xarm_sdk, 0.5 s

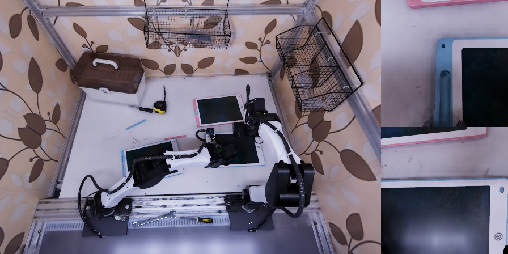R 298 -316 111, 33 -1 -94, -1 -100 1, 92. L 265 -145 19, 64 4 -77, 2 -100 -3, 18. Camera -117 -44 930, 48 -2 -88, -3 -100 0
right.set_servo_cartesian([298.4, -316.3, 111.0, 179.6, -19.1, -0.5])
right.set_gripper_position(850)
left.set_servo_cartesian([265.1, -144.6, 19.4, -177.4, -40.0, -0.4])
left.set_gripper_position(163)

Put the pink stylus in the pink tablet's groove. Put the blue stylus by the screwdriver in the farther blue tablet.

right.set_servo_cartesian([307.8, -242.7, 103.7, 179.8, -22.8, 22.2])
right.set_gripper_position(250)
left.set_servo_cartesian([301.9, -52.2, 73.0, -178.0, -34.3, -16.1])
left.set_gripper_position(247)
